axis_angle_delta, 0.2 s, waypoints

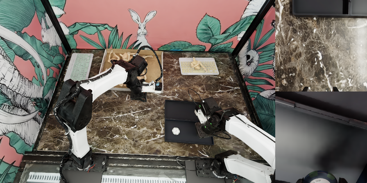R 157 -247 44, 10 1 -100, 22 -97 1, 38. L 298 38 118, -3 -41 -91, -100 3 2, 27. Camera -119 46 831, 54 3 -84, 5 -100 -1

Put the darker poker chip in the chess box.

right position: 0.9 0.5 -0.2; rotation: 0.34 -0.94 -0.02 4.5; gripper: 3.3
left position: 0.0 0.0 0.0; rotation: 0.57 0.51 0.64 0.1; gripper: 2.7
